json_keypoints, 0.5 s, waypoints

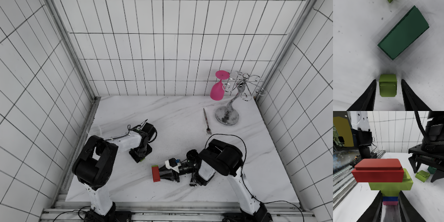R 196 85 41, -19 98 -10, 98 19 -1, 31. L 297 192 20, 12 12 -99, 69 -73 0, 48. Camera -119 47 893, 64 1 -76, 1 -100 0
{"right": {"points": [218.1, -32.4, 52.7, 170.6, 80.0, 40.9, 220.5, 89.5, 40.1]}, "left": {"points": [282.4, 177.9, 137.9, 320.8, 166.8, 19.7, 273.8, 216.6, 19.6]}}

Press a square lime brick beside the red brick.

{"right": {"points": [218.1, -32.6, 52.7, 185.8, 82.8, 40.5, 205.4, 86.5, 40.2]}, "left": {"points": [282.1, 177.7, 138.5, 303.0, 184.1, 20.0, 289.3, 198.7, 20.1]}}
